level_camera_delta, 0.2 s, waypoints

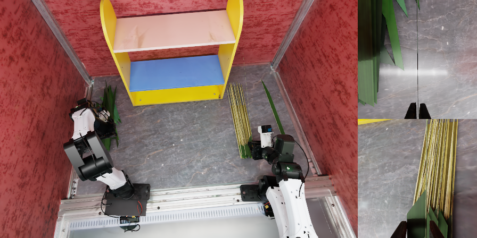R 314 870 346, -29 66 69, 96 22 19, 21. L -332 883 404, 26 96 10, 93 -28 26, 2. Camera 968, -2 88 48, 100 2 0

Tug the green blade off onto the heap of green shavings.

R512511499486513487479 L477505500498513499498
